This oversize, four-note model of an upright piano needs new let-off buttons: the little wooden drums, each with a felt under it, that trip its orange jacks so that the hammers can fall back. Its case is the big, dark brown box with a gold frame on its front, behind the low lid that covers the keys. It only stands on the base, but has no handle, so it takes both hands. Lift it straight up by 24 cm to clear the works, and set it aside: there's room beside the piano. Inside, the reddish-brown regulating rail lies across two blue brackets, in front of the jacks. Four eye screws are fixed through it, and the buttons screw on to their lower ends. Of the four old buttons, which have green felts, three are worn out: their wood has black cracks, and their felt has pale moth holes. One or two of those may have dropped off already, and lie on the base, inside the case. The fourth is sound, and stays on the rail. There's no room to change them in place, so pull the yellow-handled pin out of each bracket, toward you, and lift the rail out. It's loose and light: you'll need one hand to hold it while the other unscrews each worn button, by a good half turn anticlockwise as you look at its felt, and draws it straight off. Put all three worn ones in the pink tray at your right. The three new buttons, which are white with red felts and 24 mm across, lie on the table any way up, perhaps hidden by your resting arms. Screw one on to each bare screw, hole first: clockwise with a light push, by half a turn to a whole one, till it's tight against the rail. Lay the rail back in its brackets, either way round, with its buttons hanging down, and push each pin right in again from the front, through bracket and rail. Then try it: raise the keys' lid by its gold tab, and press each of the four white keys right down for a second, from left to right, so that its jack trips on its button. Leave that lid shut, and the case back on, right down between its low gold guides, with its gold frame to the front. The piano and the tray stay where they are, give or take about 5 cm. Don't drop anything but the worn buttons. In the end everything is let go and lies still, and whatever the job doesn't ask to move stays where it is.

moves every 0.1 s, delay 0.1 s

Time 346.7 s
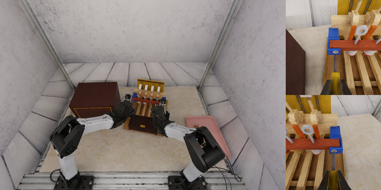C548 R531689384519549585598500478014 L476689393520553582597498477014

L500495500
L500496500
L500496500
L500496500
L501496500
L501496500
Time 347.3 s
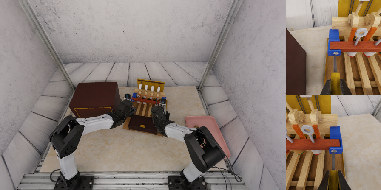C548 R531689384519549585598500478014 L476688393519553582598498478014

L501497500
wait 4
L502502500
L503503499
L503503499
L503503499
R501499502 L503503502
R501499505 L504503505
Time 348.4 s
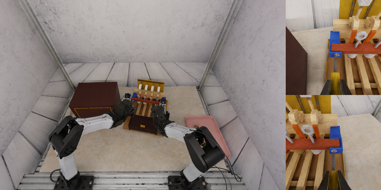C548 R531690384519549585598500478014 L476687394519552583598498479014

R501498509500501499490 L504505509
R502497514 L504508513
R504494519 L504514514
R505490523503501501490 L504520515497502503490
R505487524505502502490 L501525513496502503490
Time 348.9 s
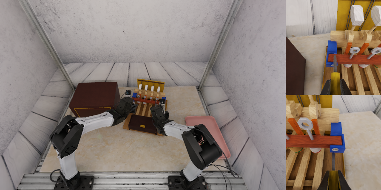C548 R532693387520552583597497478014 L479682398520548585598496479014

R501486516505500502490 L501525509495502504490
R498485514505500502490 L502523508496502503490
R499485514505500502490 L503521508496503503490
R500485517505500502490 L503521509496503503490
R500485517505500501490 L502522510496502503490
